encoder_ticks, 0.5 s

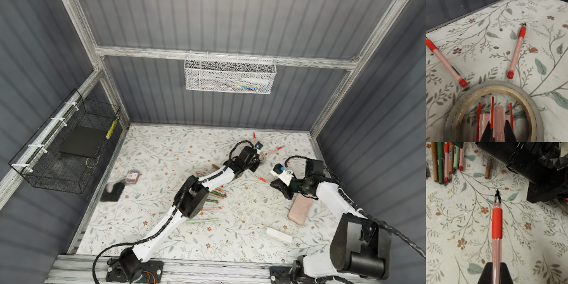R joints -11 88 53 -34 -43 -61, 333 -242 101, 37 64 -67, 86 -51 0, 8. L joints -44 162 137 -3 0 -1, 528 -203 23, 64 -60 -48, -69 -72 0, 12. Camera -69 31 871, 63 0 -77, 4 -100 2
1928,3052,2656,1662,1557,1357,8,1547,3892,3604,2016,2045,2041,12

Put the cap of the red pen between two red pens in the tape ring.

1928,3052,2656,1662,1557,1357,0,1546,3888,3596,2031,2044,2040,24
